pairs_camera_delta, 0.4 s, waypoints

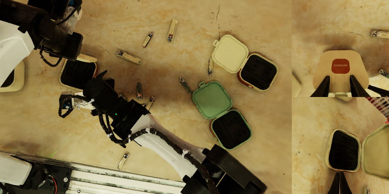R -168 -30 723, -58 -36 73, 9 -92 -38, 0. L -210 -135 676, 5 2 100, 95 30 -5, 32. Camera 767, 0 -18 -98

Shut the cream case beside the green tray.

R: position x=+31 y=+11 z=-77 rotation rx=+4.7 ry=-5.7 rz=+1.0 | L: position x=-13 y=+47 z=+23 rotation rx=+0.8 ry=-0.2 rz=-0.8
